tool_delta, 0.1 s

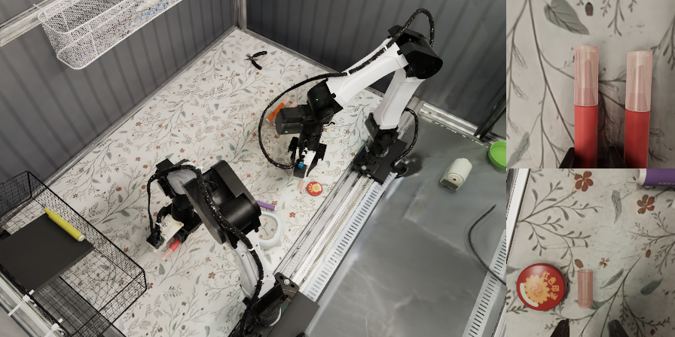R 147 936 602, -9 94 -31, -95 1 31, 27. L -202 983 413, -19 94 -28, -81 1 58, 24. Camera 998, 0 84 55, 100 0 0

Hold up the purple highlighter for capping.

R500500500500500500499 L508497477501500501499
